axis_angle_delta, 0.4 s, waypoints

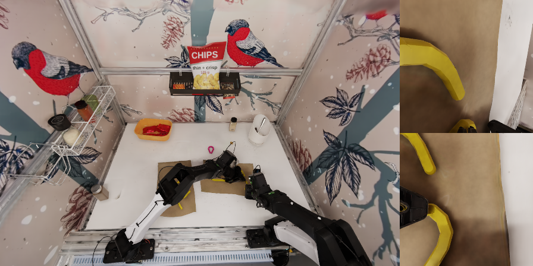R 217 -289 18, 53 -11 -84, -20 -98 1, 43. L 278 -257 20, -16 -81 -57, -12 -55 82, 0. Camera -112 35 858, 67 -7 -74, -8 -100 2

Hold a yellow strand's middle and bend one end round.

right position: -0.1 0.0 1.9; rotation: -0.16 0.99 0.05 0.2; gripper: 0.0
left position: -0.1 -0.1 3.4; rotation: 0.89 0.34 0.30 1.3
